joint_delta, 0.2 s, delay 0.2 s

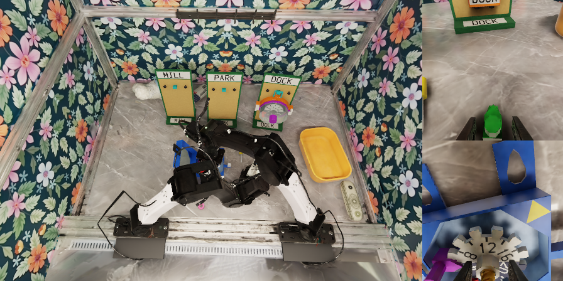R joints 54 133 109 -67 0 69, 263 55 40, -1 -1 -100, -26 -97 1, 35. L joints -74 132 63 38 -47 -24, 262 -141 21, 87 -34 -36, -37 -93 -1, 32. Camera -187 37 990, 51 2 -86, 3 -100 0

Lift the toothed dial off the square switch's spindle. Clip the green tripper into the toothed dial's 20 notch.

R503503502501502496499 L501500501488502497499
